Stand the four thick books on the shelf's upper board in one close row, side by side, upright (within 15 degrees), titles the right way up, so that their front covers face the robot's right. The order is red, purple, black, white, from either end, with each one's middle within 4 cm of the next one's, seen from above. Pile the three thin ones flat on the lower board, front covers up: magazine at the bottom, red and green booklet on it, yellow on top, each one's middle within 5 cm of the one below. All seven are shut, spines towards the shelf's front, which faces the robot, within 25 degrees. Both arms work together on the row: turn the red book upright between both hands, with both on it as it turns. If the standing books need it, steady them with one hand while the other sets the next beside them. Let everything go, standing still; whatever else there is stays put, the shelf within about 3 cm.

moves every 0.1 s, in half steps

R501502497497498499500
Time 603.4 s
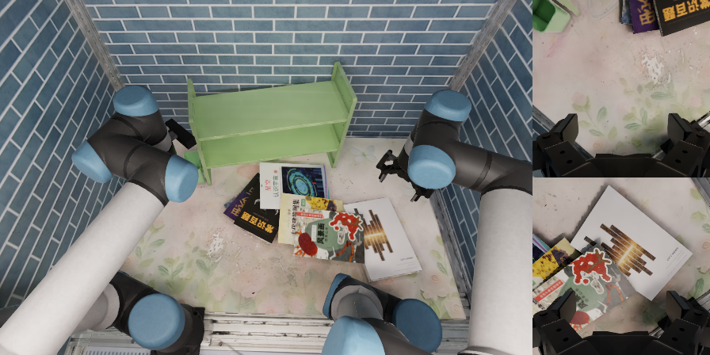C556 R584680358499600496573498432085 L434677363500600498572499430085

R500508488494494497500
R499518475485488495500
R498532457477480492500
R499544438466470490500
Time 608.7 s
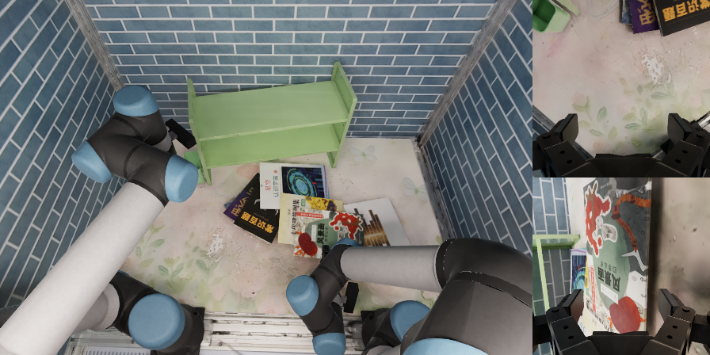C556 R540736334511546588494589454071 L434677363500600498572499430085

R502538515498500501485
R502534524498500501471
R505530532500500500471
R503524533500500500481
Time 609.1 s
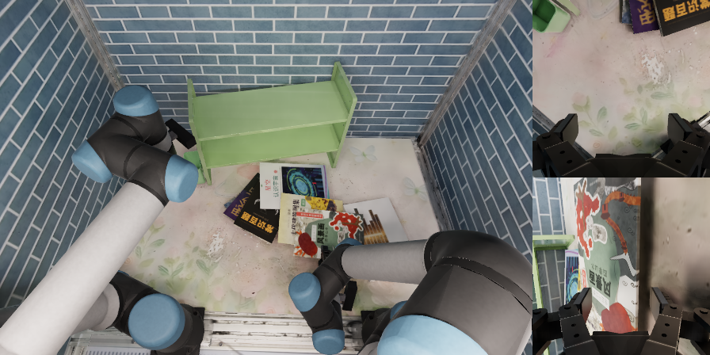C556 R541740337511547588494588454051 L434677363500600498572499430085

R503506529500500500487
R502486520
R501472509502498499486
R499460498506498499486
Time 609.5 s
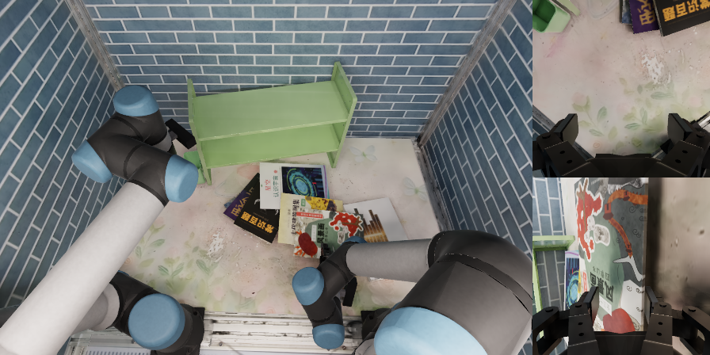C556 R541740339511547588494588454043 L434677363500600498572499430085

R497460495512498497471
R496462493520500498471
R497460495524500498479
R496458498529500497484
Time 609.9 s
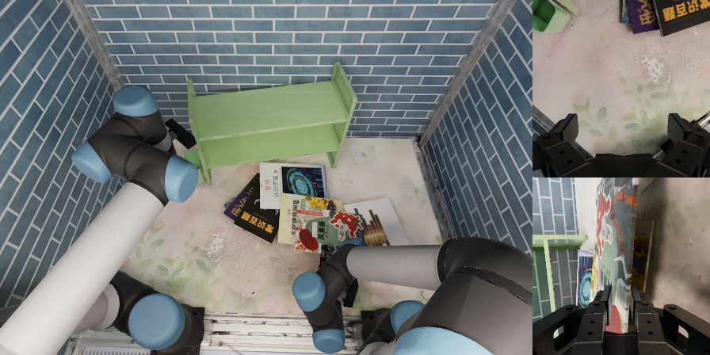C556 R541735339512541591495591460016 L434677363500600498572499430085

R497456499531500498494
R498452501533500497500
R498464501524500498488
R497476499518500499488
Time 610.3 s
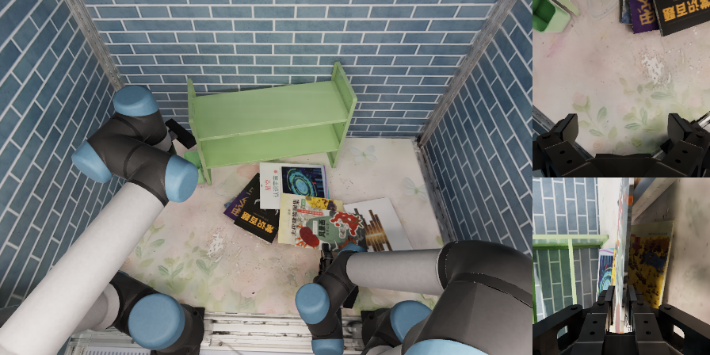C556 R541731339512529595497596471013 L434677363500600498572499430085

R499488498509500499488
R498498497
hold
hold
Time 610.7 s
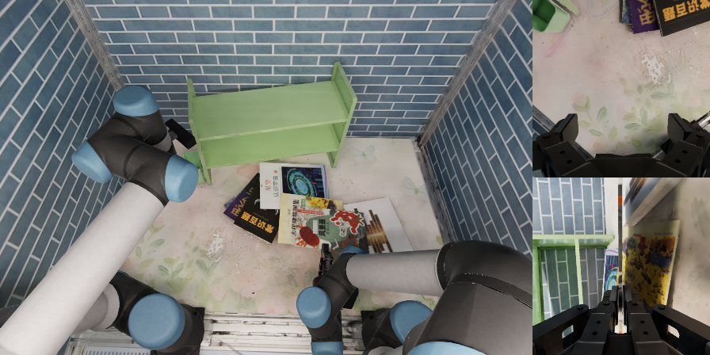C556 R541730338512526596497596474005 L434677363500600498572499430085

hold
hold
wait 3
R498470501506498499496
R499440503512498497496
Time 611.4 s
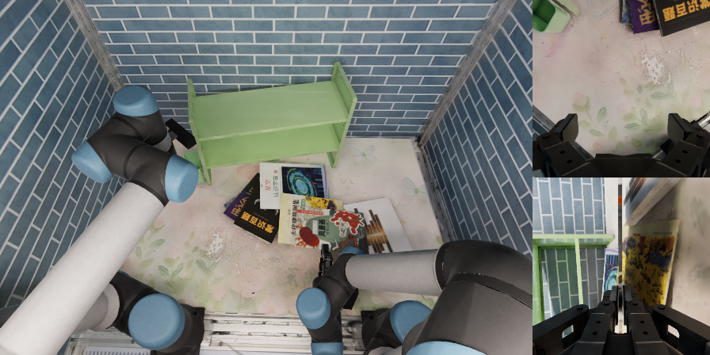C556 R541729338512526596497597475005 L434677363500600498572499430085

R489402518515496498496
R480370533518492499496
R466354552516488500496
R454346568512484500496
